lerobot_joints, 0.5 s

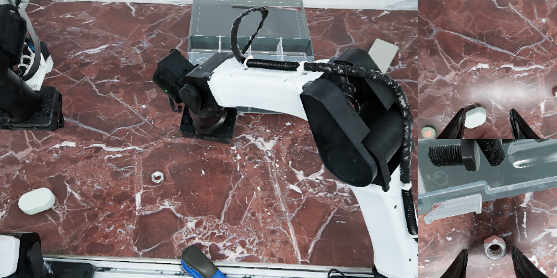R joints 51 125 92 -47 14 58, 317 13 20, 28 -3 -96, -15 -99 -1, 48. L joints 1 69 56 -61 1 1, 247 305 143, 28 0 -96, 0 -100 0, 49. Camera -124 -5 708, 53 3 -85, 5 -100 0
{"right_j1.pos": 50.7, "right_j2.pos": 124.9, "right_j3.pos": 91.8, "right_j4.pos": -47.4, "right_j5.pos": 13.8, "right_j6.pos": 57.8, "right_grip.pos": 51, "left_j1.pos": 1.5, "left_j2.pos": 69.1, "left_j3.pos": 56.5, "left_j4.pos": -60.6, "left_j5.pos": 0.5, "left_j6.pos": 0.5, "left_grip.pos": 52}

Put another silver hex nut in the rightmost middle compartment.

{"right_j1.pos": 50.4, "right_j2.pos": 126.2, "right_j3.pos": 92.1, "right_j4.pos": -47.7, "right_j5.pos": 14.9, "right_j6.pos": 58.4, "right_grip.pos": 52, "left_j1.pos": 1.5, "left_j2.pos": 69.1, "left_j3.pos": 56.5, "left_j4.pos": -60.6, "left_j5.pos": 0.5, "left_j6.pos": 0.5, "left_grip.pos": 53}
